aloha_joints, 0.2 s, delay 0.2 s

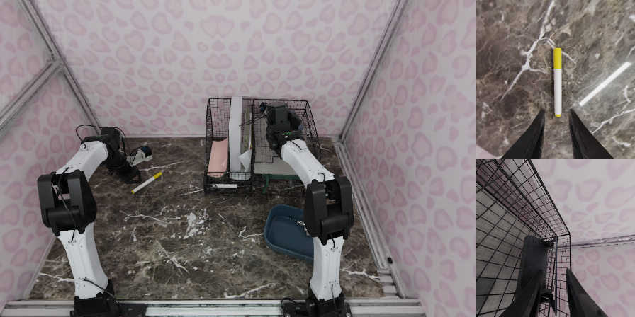R joints 13 117 103 -12 40 -51, 589 -275 256, 82 -46 -34, 10 -47 88, 30. L joints 7 123 103 -59 12 51, 460 326 67, 19 -19 -96, -71 -71 0, 35. Camera -127 -62 879, 65 -1 -76, -1 -100 1
[0.117, 2.146, 1.796, -1.038, 0.210, 0.890, 0.40, 0.228, 2.037, 1.793, -0.211, 0.701, -0.895, 0.34]

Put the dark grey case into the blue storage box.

[0.117, 2.142, 1.791, -1.024, 0.232, 0.895, 0.41, 0.228, 2.037, 1.793, -0.211, 0.701, -0.895, 0.34]
